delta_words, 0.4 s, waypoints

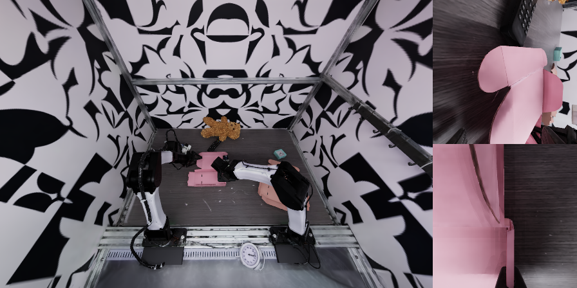R 57 774 355, -4 94 34, 100 3 3, 5. L -119 750 462, 80 54 26, 55 -84 3, 68. Camera 802, 0 78 62, 100 0 0

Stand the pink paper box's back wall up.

R right 1 down 2 near 1 tipnear 1 close 3 L right 11 up 2 near 8 cw 1 tipright 5 close 40
